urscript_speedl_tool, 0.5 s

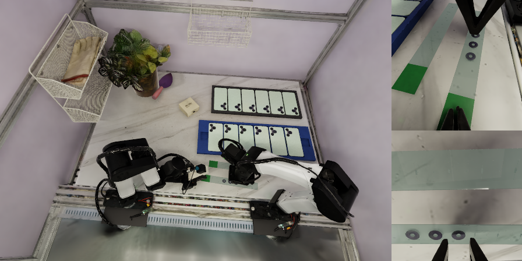R 203 892 256, -1 100 -2, 99 1 -15, 21. L 57 906 272, 87 49 10, 11 1 -99, 3. Camera 919, 2 87 49, 100 -2 0

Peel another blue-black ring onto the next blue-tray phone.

speedl(in_tool([0.000, 0.000, 0.001, 0.00, 0.00, 0.00]), a=5) # right
rq_move(199) # right
speedl(in_tool([0.000, 0.000, 0.000, 0.00, 0.00, 0.00]), a=5) # left
rq_move(245) # left
